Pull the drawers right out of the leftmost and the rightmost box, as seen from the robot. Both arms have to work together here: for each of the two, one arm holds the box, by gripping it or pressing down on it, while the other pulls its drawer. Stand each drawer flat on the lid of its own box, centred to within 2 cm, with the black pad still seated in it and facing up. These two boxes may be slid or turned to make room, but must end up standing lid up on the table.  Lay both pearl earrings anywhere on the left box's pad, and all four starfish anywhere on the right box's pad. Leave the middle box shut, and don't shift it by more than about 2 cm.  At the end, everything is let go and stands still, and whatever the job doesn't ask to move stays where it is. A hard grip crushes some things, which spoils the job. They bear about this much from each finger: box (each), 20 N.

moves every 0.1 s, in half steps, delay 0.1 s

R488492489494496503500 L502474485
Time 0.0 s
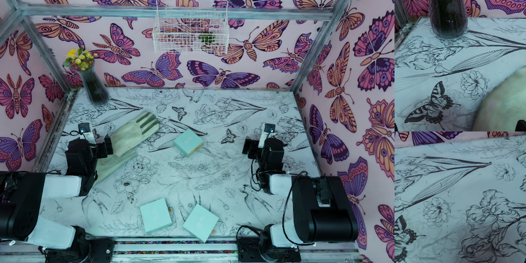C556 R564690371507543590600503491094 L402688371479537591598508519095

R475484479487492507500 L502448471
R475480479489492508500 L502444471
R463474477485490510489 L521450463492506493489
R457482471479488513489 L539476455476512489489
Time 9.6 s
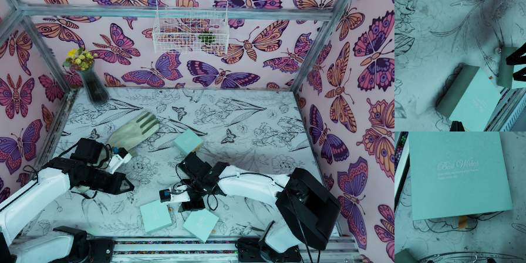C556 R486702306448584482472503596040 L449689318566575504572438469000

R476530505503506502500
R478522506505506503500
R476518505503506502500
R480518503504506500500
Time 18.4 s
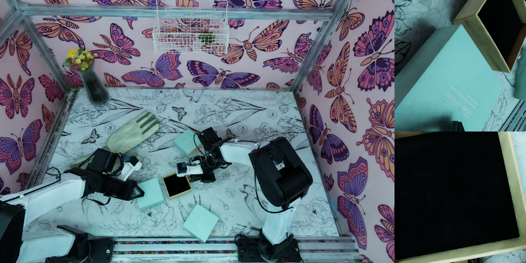C556 R497710334446583485474501597009 L455703318567574503571437469000

R502494501 L479528488492496514500
L480528487492496514500
L480528487492496514500
L480528487492496514500
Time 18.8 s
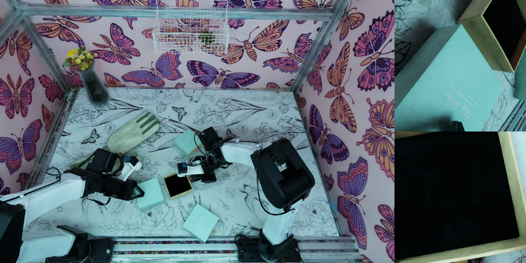C556 R498709334447583485474501597009 L455703318567574503571437469000

R496498503 L479528488492496514500
L479528488492496514500
R496498503 L479528488492496514500
L480528487492496514500
L480528487492496514500
L480528487492496514500
L479528488492496514500
L479528488492496514500
L479528488492496514500
L480528487492496514500
L480528487492496514500
R499488502 L484518491494496510500
R501476503 L489508499496496507500
R501460503 L495500502500498504500
R499450502 L499490506502498501500
R499446497 L490466506
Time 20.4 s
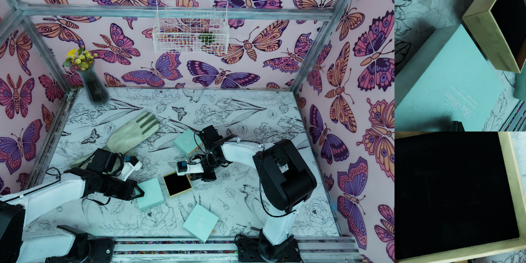C556 R497705335446583486474499597009 L455703318567574503571437469000

R502448492 L481444505
R483464481495500497500 L472418500506502510514
R463478472493500496500 L470402497514508517507
R465492473493500496500 L477424492512508516500
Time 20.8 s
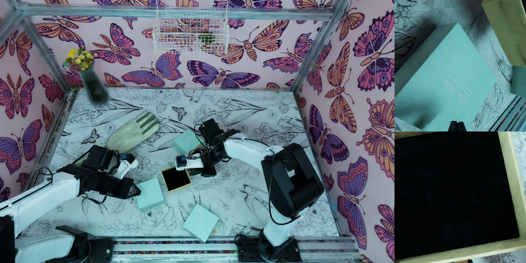C556 R495698335445583487474498597009 L452694318563578506575442467009

R454496472495502497500 L477444480511510522500
R450500479496504495500 L476460473511510529500
R435502477497504496500 L479454477520512534508
R425502479 L479444484531512535508
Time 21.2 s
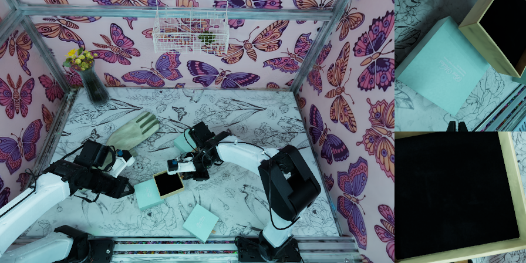C556 R487696330447583485473500596009 L448687314552585508580455460007

R427510482498506499500 L477448487534508533509
R437516485497508496500 L475456491532504529505
R452516491497508496500 L477464496527498522500
R458516497498508499500 L479462500527496517506
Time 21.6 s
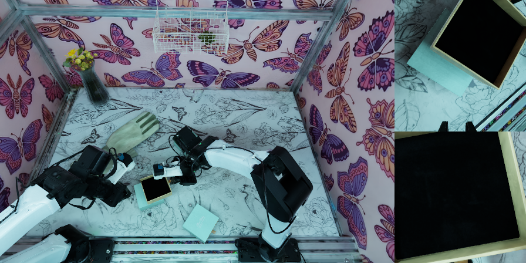C556 R478696326447583484473501596009 L446683311539590518582475448016

R466518499500506500500 L484458500529496514506
R469520499 L487456502530496512500
R475518500 L492460507524494506500
R481518501 L492464509520492505505
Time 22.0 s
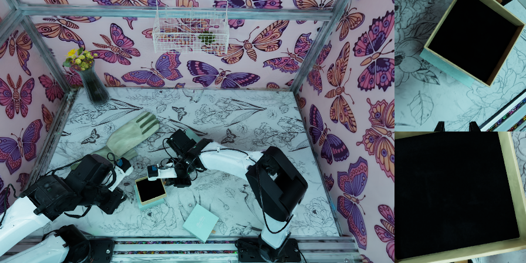C556 R474697325446583485475501597009 L444680308532591528582489443021

R485518503 L494462510521494503505
R485520503 L496460507522496501500
R484522500 L496458507523496499500
R485522498 L496458507524494498500
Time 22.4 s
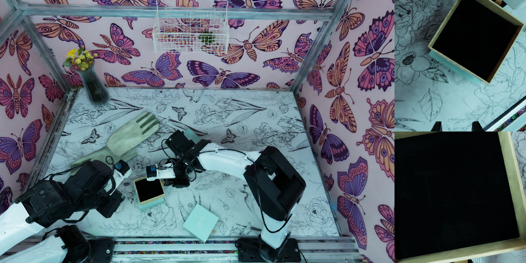C556 R473698325446583486476501597009 L442678308528590534582497442025

R487520499 L498462508520494497500
R491518500 L499468511514492496500
R491516500 L500474512507492495500
R492516498 L503474511507494492500
